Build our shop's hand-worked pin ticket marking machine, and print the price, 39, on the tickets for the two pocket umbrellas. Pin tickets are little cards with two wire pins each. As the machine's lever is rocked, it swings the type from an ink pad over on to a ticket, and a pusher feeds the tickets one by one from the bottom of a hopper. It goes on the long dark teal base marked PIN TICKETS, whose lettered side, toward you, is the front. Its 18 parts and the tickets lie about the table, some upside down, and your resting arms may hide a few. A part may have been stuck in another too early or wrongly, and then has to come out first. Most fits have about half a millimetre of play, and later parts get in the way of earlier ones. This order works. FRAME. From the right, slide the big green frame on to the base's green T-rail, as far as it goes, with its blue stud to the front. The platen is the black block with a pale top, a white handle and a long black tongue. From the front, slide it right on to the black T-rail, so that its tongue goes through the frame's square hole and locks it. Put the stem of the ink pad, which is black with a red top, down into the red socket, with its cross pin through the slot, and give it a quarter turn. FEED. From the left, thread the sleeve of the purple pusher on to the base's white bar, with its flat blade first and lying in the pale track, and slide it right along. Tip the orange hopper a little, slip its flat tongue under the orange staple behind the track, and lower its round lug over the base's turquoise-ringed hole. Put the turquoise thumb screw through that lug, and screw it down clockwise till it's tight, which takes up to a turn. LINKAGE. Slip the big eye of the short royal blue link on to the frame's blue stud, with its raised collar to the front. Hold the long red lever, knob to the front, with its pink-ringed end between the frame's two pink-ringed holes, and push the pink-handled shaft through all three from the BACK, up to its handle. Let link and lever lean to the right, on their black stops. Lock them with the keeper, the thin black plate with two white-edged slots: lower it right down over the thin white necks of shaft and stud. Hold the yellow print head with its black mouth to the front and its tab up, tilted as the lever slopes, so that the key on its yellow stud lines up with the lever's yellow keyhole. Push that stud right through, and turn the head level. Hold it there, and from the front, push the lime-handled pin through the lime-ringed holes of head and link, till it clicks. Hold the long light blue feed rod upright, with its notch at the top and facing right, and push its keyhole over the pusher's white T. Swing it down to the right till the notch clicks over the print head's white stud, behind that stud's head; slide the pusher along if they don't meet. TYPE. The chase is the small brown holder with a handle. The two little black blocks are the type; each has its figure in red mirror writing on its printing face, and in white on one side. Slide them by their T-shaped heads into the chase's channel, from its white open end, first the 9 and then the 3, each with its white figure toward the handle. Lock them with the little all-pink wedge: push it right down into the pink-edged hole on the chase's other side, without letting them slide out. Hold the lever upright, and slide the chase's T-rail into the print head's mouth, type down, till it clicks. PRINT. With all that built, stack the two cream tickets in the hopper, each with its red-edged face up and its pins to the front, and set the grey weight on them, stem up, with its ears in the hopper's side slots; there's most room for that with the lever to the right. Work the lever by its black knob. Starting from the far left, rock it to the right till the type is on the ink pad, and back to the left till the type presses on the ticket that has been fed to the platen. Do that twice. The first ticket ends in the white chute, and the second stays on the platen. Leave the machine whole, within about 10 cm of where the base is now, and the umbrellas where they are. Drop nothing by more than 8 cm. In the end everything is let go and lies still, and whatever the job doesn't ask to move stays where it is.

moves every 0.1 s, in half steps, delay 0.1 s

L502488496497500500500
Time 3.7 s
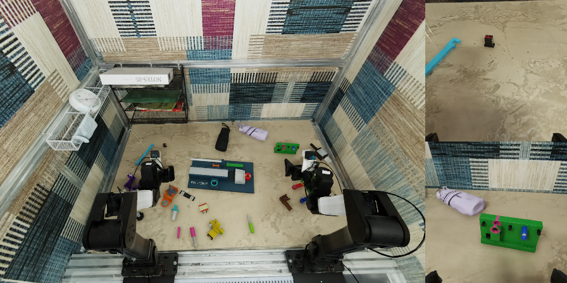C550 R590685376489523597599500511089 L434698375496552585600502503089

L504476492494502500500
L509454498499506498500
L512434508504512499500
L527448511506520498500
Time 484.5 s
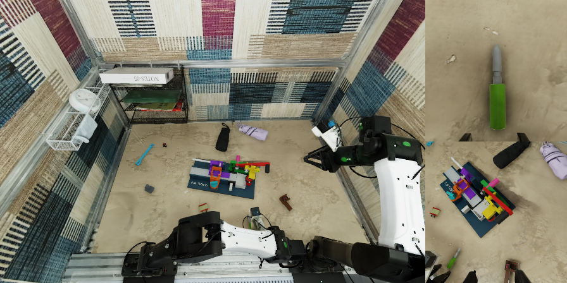C550 R576636344445570545576521562032 L535710302491587549599501515035

L510510518
L507510518503498497500
L506512519
L504514520
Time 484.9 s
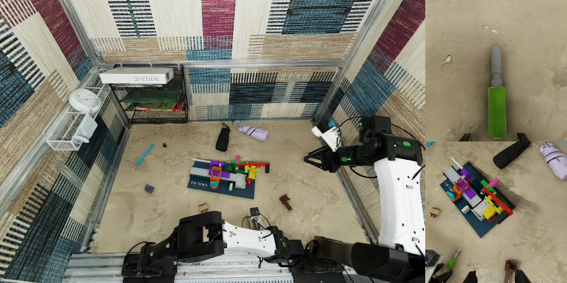C550 R576636344445570545576521562032 L535712303491587549599501515035

L504508517
L506504516
L507502515
L507502515
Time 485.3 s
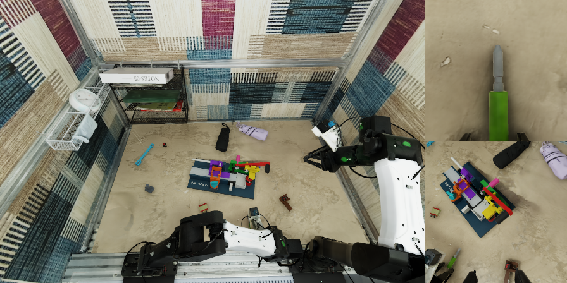C550 R576636344445570545576520562032 L534713303491587549599502515035

L507502515502498496495
L507502515502498496495
L504502515503498497490
L501500510502498499490
L502500506502498499490
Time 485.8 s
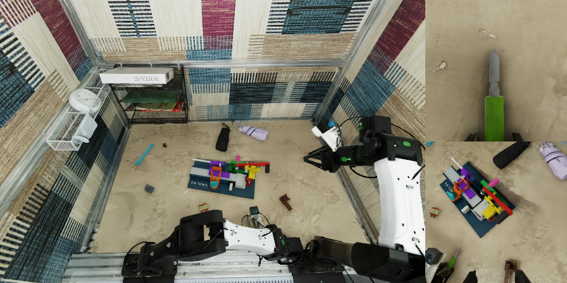C550 R576636344445570545576520562032 L535713305492587549599500516022

L501502502502500499493
hold
hold
hold
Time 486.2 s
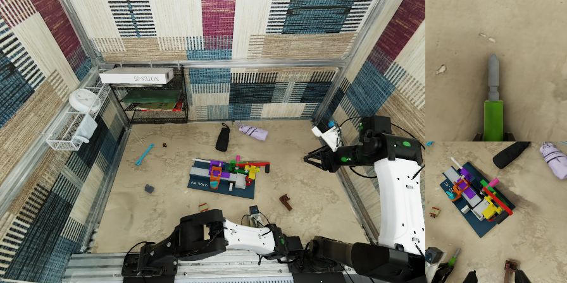C550 R576636344445570545576520562032 L535713305492586550599500516016

hold
hold
L500500497500500500495
L500500497500500500495
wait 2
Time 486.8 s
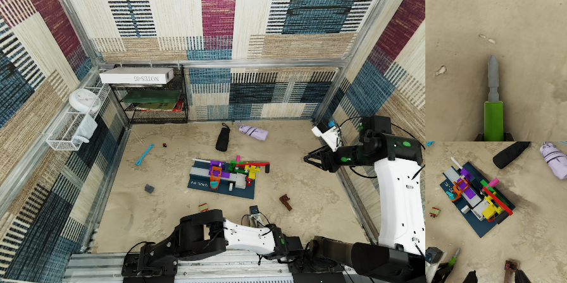C550 R576636344445570545576520562032 L535713305492586550599500516014

hold
L500500497500500500495
L500500497500500500505
hold
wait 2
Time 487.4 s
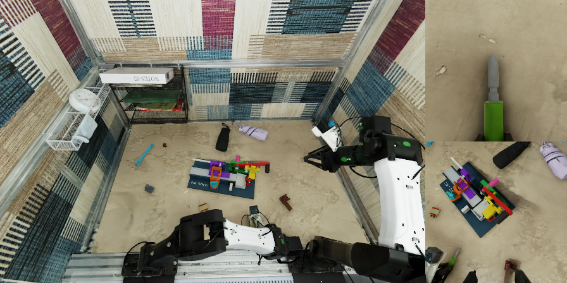C550 R576636344445570545576520562032 L535713305492586550599500516013

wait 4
L499482498498502501500
L497464497498504504500
L501448507498508504500
L507432518498512504500
L520414536497520503500
L525400555496526501500
L530384579497530497500
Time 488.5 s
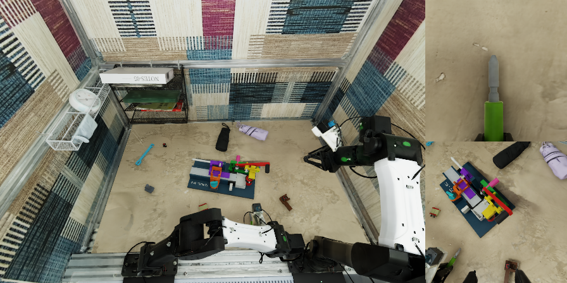C550 R576636344445570545576520562032 L537708309493586550600503509013

L530374595499536493500
L529382596504536492500
L525396591507536489500
L525414576507532489500
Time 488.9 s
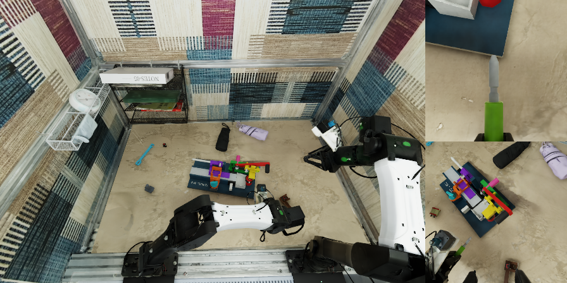C550 R576636344445570545576520562032 L540697324499586550600503498013

L521434574509532489500
L519444573509528489500
L518446561511524488500
L514450554509520489500
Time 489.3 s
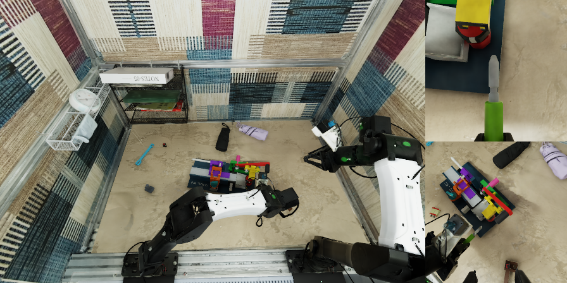C550 R576636344445570545576520562032 L541696335503586552599504487013

L513452547509518489500
L514452538508514488500
L513456537507510486500
L513460531505506488500
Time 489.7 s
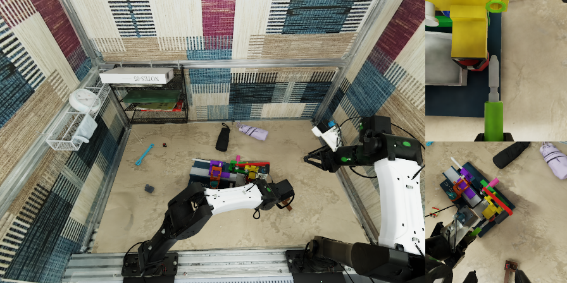C550 R576636344445570545576520562032 L541697340506585553598505481013

L513460528505506488500
L513464525505504488500
L514466522505504490500
L514470522505504490500
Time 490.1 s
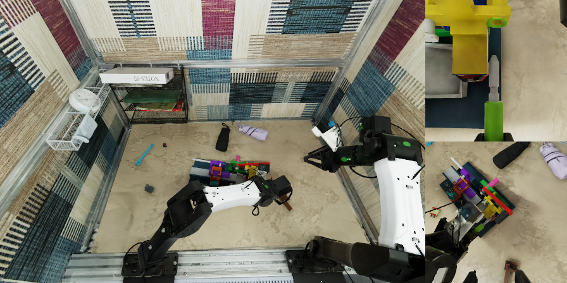C550 R576636344445570545576520562032 L541697343507584553598504481013

L512474524504502492500
L512476524504502492500
L512476521504502492500
L516476516504502492500
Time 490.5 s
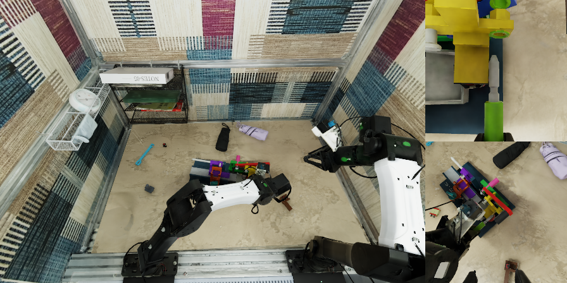C550 R576636344445570545576520562032 L541697345507584553598504481014

L516474513504502492500
L515474511504502492500
L516472513504502492500
L515474511504502492500
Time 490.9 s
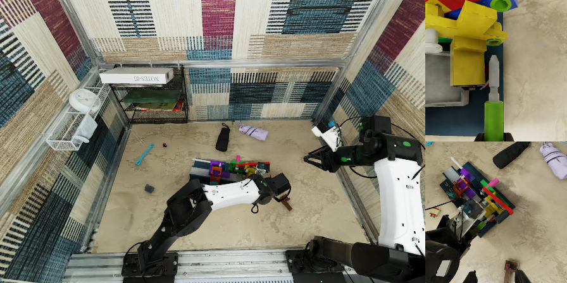C550 R576636344445570545576520562032 L541697345508584553598503480013

L511478509504502492500
L505486503
L501490502
L499490498
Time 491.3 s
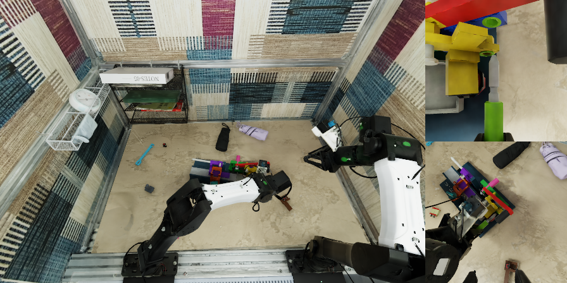C550 R576636344445570545576520562032 L543695346511583554598501480014

L499490498
L497492500
L497492500
L497492500
L497492500
L496496498
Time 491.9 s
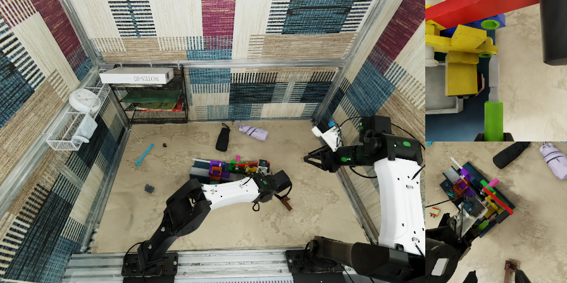C550 R576636344445570545576520562032 L543694346511583555598500479013

hold
L497504500
L500504500
hold
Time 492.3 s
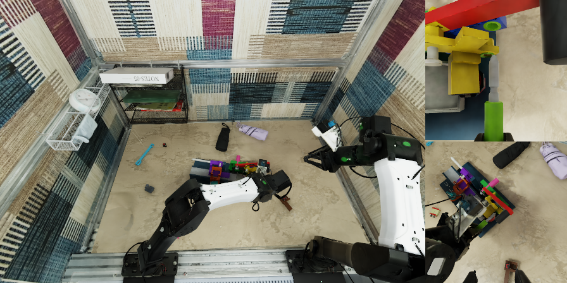C550 R576636344445570545576520562032 L543693346512583555598500479013

hold
L500508500498498501500
L498512501496496501500
L498516504496494501500
L498522504494494502500
L498526504494492502500
L500530503493492504500
L500534503494492505500
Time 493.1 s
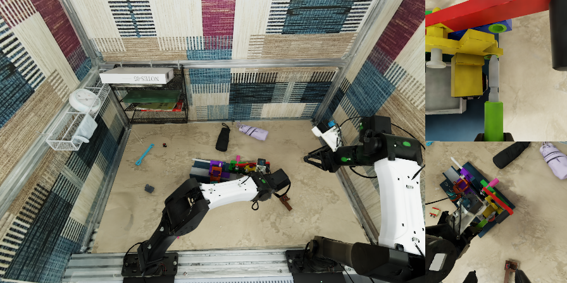C550 R576636344445570545576520562032 L542694347511583554598499481013

L501540504492492506500
L498538501492494506500
L500534500494496505500
L499528498494496505500
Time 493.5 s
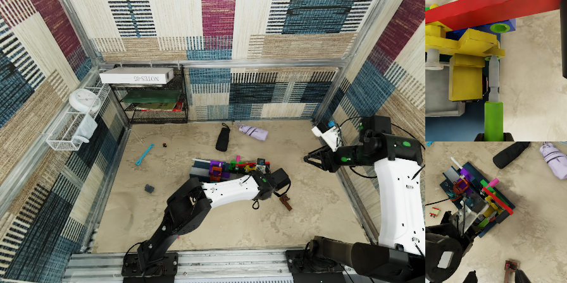C550 R576636344445570545576520562032 L542695348510584553599499483014

L500526497495496504500
L500526497497496505500
L500526497497496505500
L499522498497498505500
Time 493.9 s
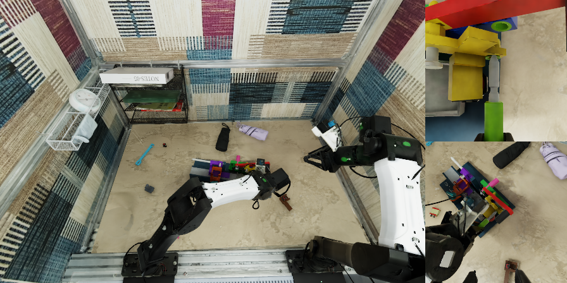C550 R576636344445570545576520562032 L542697348509585552599499484013

L499514498
hold
hold
hold
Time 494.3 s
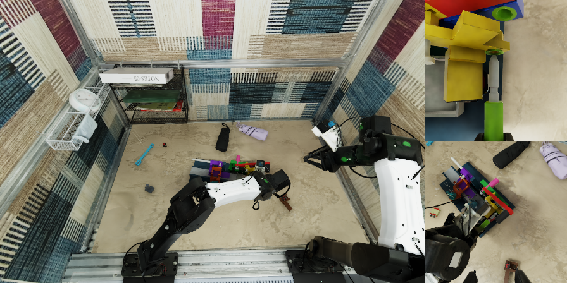C550 R576636344445570545576520562032 L542699348507585552599501485014

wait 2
L498504501
L500506503
L500506506
L501506510
L500506513
L503504516
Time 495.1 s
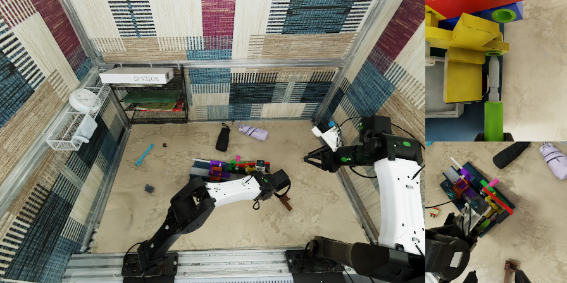C550 R576636344445570545576520562032 L542699348507586551599501485014

L503502516
L506500516
L502500512
L502500509
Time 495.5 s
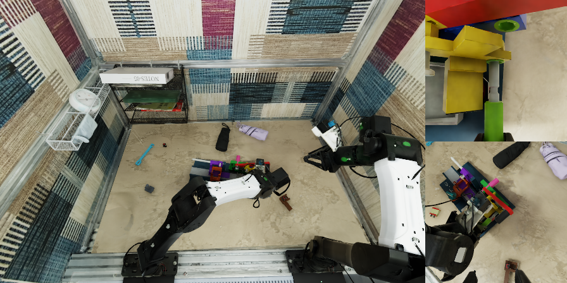C550 R576636344445570545576520562032 L542699350507585551599500486014

L500502506
L501500504
L500502506
L500502506
L501502504
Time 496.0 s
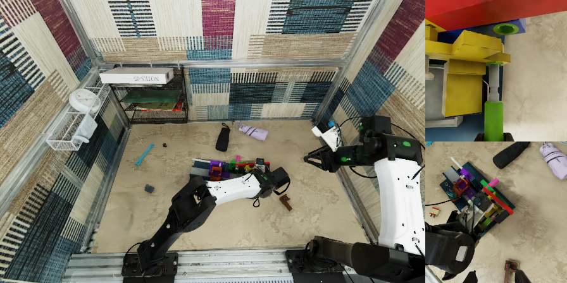C550 R576636344445570545576520562032 L542699350507586551599501485014

L501500504
hold
hold
hold
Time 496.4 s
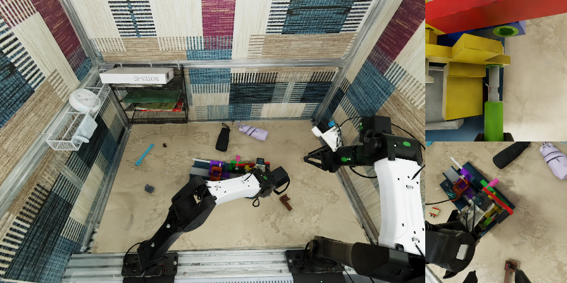C550 R576636344445570545576520562032 L542699351507586551599501485014

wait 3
L499494498501506502500
L496490498503512503500
L499482496501512502500
L503476495503508500500
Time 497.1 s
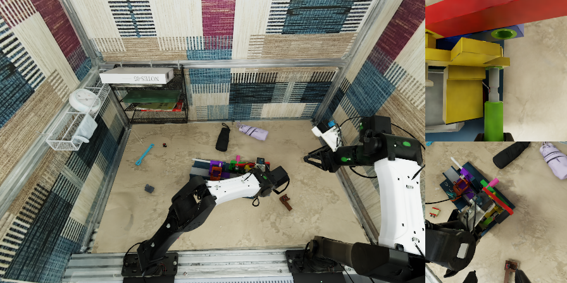C550 R576636344445570545576520561032 L542699351507585552598503482014

L508468491502506499500
L509460489500506497500
L511454491502504496500
L508454491
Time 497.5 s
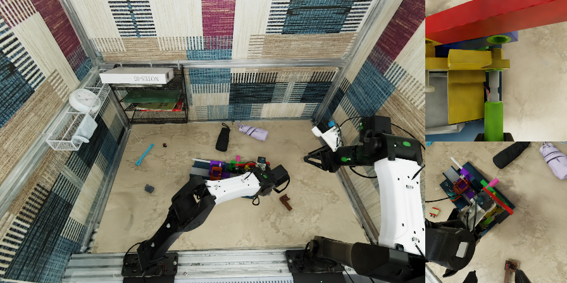C550 R576636344445570545576520561032 L543697351508586551598503481013

L505462493
L502468493
L500474494
L500476494
